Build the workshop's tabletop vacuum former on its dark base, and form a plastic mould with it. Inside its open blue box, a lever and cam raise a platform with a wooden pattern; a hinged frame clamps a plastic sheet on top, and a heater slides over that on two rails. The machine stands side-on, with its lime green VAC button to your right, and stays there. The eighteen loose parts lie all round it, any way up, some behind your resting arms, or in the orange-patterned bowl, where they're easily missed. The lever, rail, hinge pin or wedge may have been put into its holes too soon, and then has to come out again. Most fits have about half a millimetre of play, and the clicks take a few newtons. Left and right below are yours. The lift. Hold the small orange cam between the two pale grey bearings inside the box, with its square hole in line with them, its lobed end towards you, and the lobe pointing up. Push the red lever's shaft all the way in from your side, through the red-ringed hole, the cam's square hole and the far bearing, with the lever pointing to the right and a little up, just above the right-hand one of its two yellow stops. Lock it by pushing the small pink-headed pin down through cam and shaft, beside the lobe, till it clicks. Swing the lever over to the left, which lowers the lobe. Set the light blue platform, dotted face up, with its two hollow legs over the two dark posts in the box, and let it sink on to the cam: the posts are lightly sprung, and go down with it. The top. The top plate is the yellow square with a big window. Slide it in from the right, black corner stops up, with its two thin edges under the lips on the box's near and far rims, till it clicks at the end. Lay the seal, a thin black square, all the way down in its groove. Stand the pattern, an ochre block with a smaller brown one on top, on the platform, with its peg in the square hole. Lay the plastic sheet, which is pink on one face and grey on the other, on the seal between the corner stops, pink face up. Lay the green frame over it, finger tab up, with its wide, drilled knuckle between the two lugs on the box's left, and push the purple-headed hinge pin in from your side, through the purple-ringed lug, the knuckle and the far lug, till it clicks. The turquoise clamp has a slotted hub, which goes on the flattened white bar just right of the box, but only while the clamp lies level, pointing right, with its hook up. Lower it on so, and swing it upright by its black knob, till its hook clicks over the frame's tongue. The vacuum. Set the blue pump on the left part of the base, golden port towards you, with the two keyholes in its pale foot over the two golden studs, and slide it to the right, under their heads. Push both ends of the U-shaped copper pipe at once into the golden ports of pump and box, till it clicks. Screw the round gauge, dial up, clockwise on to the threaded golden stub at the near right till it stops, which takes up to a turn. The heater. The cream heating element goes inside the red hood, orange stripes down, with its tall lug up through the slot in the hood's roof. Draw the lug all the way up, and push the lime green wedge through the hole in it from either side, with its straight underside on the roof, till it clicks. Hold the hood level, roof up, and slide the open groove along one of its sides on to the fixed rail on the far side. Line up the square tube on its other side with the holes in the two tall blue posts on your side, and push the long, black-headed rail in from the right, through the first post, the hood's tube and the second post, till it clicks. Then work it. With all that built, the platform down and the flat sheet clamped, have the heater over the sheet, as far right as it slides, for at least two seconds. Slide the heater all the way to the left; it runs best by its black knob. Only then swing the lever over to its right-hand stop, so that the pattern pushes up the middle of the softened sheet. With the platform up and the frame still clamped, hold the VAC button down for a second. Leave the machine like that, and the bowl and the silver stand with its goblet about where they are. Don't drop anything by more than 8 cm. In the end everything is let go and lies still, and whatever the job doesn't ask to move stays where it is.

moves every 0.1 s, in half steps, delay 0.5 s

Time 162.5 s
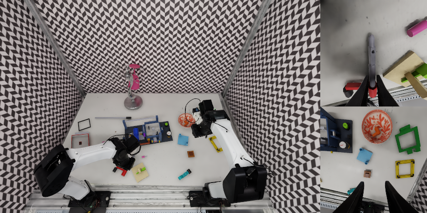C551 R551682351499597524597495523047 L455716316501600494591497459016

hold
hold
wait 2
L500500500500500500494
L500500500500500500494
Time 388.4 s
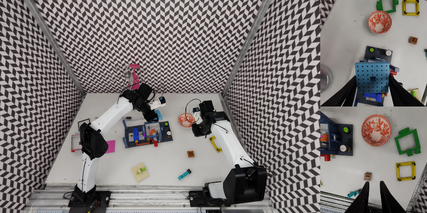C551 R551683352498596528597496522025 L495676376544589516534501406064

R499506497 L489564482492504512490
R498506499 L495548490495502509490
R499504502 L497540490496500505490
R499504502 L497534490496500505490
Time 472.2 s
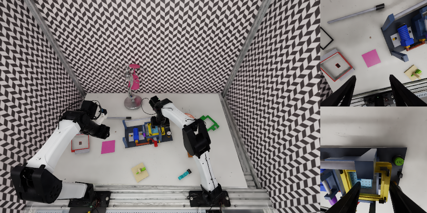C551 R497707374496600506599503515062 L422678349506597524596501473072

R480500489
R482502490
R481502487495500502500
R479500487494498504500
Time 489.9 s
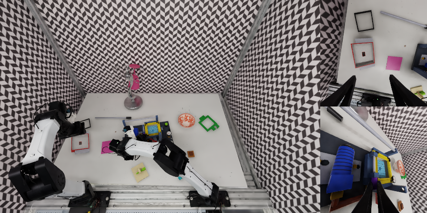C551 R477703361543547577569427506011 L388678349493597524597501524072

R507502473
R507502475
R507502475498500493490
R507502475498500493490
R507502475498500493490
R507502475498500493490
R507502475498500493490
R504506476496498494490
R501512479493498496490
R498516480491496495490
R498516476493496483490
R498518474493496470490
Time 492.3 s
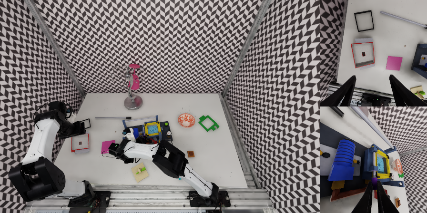C551 R477703357543546578567426507011 L388678349493597524597501524072

R493520502491498501490
R492520499493498502490
R492520497493498502490
R492518497493498502490
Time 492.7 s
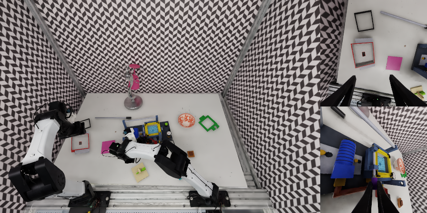C551 R477703357541548577569428508011 L388678349493597524597501524072

R494518498493500502490
R495518496493500502490
R495518496493500502490
R496518494493500502490
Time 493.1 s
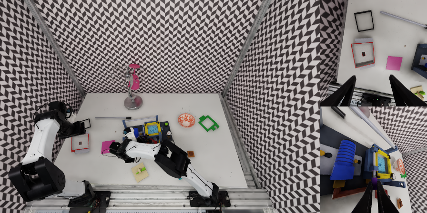C551 R477703357541548577568428509011 L388678349493597524597501524072

R495518496493500502490
R495518496493500502490
R495518496493500502490
R496518494493500502490
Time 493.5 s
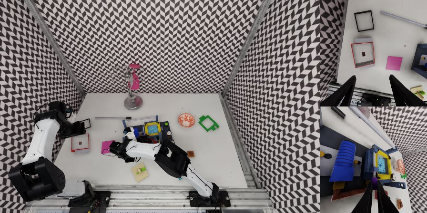C551 R477703358541548577569428509011 L388678349493597524597501524072

R500508494500502500490
R504498493505502498490
R504498489505502498490
R506498483505502498490
R507498479506500496490
R507498473504500495490
R508498469503500492490
R509498467501500492490
R509498461501498492490
R510498457501498492490
R512498453501498492490
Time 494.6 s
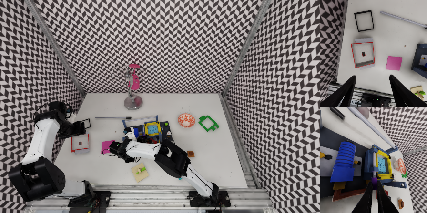C551 R477703358541548578570429507011 L388678349493597524597501524072

R513496450499498491490
R513496450498498493490
R512496447496496492490
R512496451496496492490
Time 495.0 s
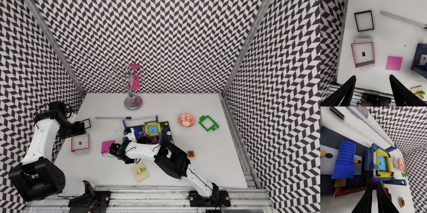C551 R477703356541547578571429505011 L388678349493597524597501524072

R512496453496498492490
R510496459498498493490
R510494459498498493490
R512494460497496490490
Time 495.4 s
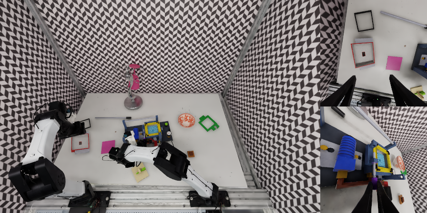C551 R478703352541546578570429505011 L388678349493597524597501524072

R512494460497496490490
R510494465497496490490
R510494472497496490490
R508494475496496492490
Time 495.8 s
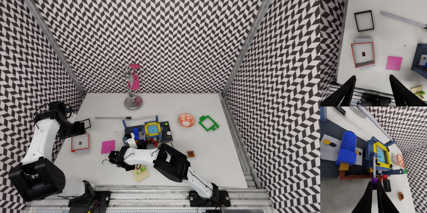C551 R479704349541547578571430504011 L388678349493597524597501524072

R509492480498496493490
R510480491505498491490
R511468504512498489490
R513464506514498490490
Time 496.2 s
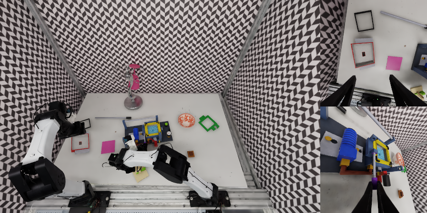C551 R479704346541547578571429504011 L388678349493597524597501524072

R508466509515498493490
R505468510514498496490
R501472511513498498490
R499478508511498499490
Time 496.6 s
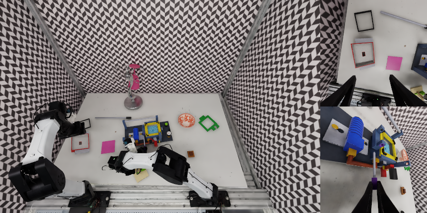C551 R479708342541553574571430511011 L388678349493597524597501524072

R498482506508498503490
R497488503
R497492501
hold
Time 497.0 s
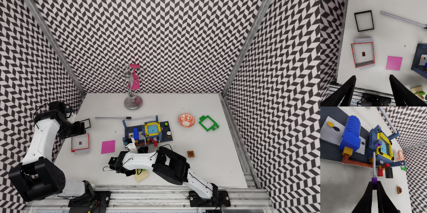C551 R480706342543549576568427509011 L388678349493597524597501524072

R498508499
R498510499
R499510497
R501508498
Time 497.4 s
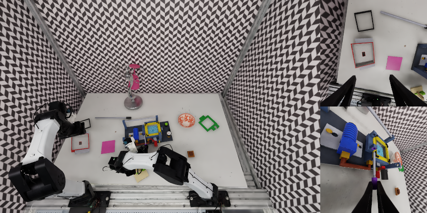C551 R480703343542546578568427507011 L388678349493597524597501524072

R501508498
R503508499
R503506499
R503506499
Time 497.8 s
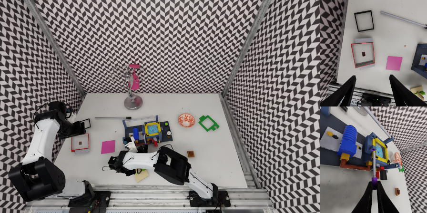C551 R480702343541546579569428506011 L388678349493597524597501524072

R501504498
R500504500
R501480490 L490504522502498501508
R504456482 L481510542502496501508
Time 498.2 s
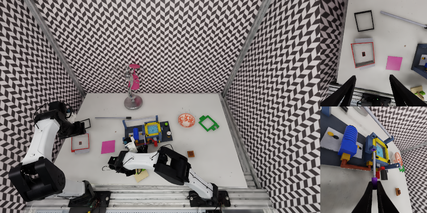C551 R480703343541546579569428506011 L388678349493597524597501524072

R522440478495504509490 L468516567502494501516
R540426482492508523490 L460514586506490502511
R551426488492510529490 L461506584509490503506
R557444488491510533490 L461510582509490503500
R554470489490510535490 L460514581509488503500
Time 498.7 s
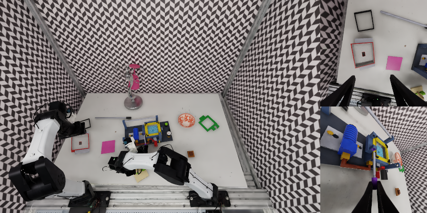C551 R480703342541546579568427507011 L387679350494597523597500524077

R554490489488510536490 L456520584509488505500
R549494487489508538490 L455528582507488504500
R543494485490506543490 L456530580507488504500
R541494485491504544490 L456530578507488504500
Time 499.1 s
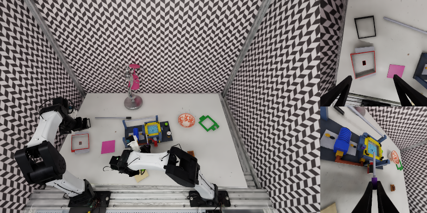C551 R485692339538551577573433509011 L383685360494598520596500527089

R543500481490502547490 L457536576509488505500
R545506479491502550490 L458542574507488504500
R530508485492500542490 L465530558507490504500
R527514484493500546490 L472530545507492504500
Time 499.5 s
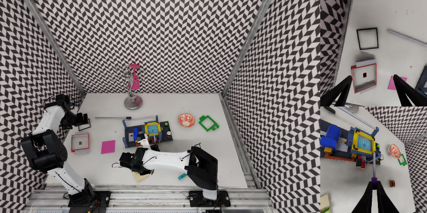C551 R496689336533560573583445508011 L378691372493598520595500531089

R526522479493498551490 L478530533507494504500
R529548476494496549490 L483518526507496504500
R515558482496494547490 L487514519505496504500
R492558491497494541490 L490506511
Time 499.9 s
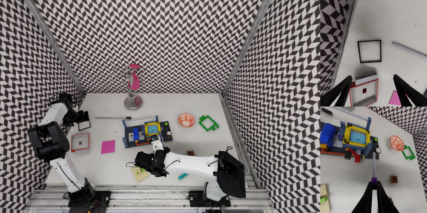C551 R507689332521569570592462509011 L373699382492598520594500535089

R479562499498496531490 L491502508
R468554506502498526490 L492504506
R467550510503498522490 L492504504
R471540511502500518490 L494504504
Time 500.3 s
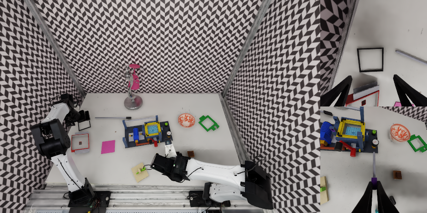C551 R516695327507574567598481511011 L370703386491597522593500537089

R471530511503500516490 L495502502
R473522512503500516490
R478522509502500513490
R480520508502500511490 L499496502
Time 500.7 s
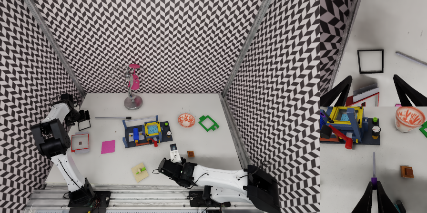C551 R518707325500575566599490512011 L370704386490597523593500537089

R480516508501500511490 L501496503
R482510509501500511490 L501496503
R482508509501500509490 L501496503
R485510507501500509490
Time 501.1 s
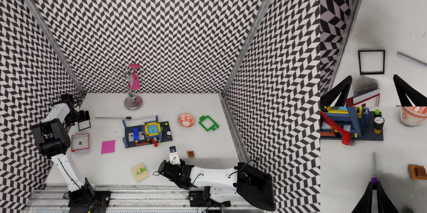C551 R517713325497575566599492513011 L369704386490597523592501538089

R487512506500500506490
R489512507500500506490
R487508506502500507490
R487504506502502507490
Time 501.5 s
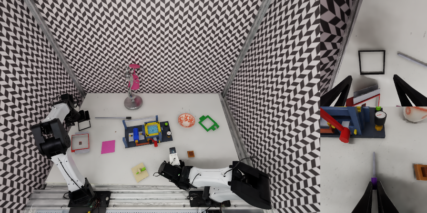C551 R517716325496575566599494513011 L369704387490597523592501538089

R487502506500502506514
R489500507500502506514
R490500505500502506511
R488500504500500506500
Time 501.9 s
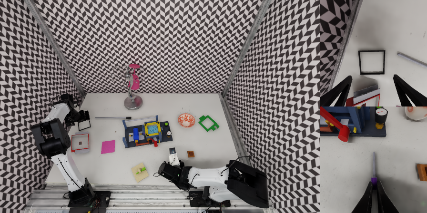C551 R516718325496575566599494513011 L369704387490597523592501538089

R490500503
R493500502
hold
hold
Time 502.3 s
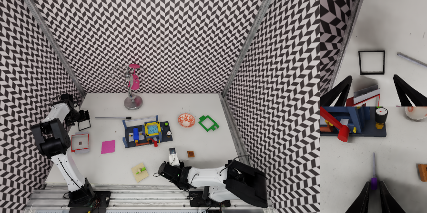C551 R516718326496574567599494513023 L369704387490597523592501538089

hold
hold
hold
L499508497
